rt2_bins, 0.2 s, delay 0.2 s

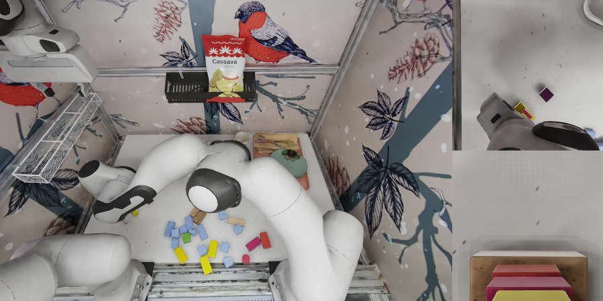R 255 374 73, 0 0 -100, 73 68 0, 55. L 339 353 578, -3 0 -100, -1 -100 0, 78. Camera -120 -58 881, 65 0 -76, -1 -100 0

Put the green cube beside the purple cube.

0 127 125 150 128 128 127 74 128 128 128 128 128 128 0
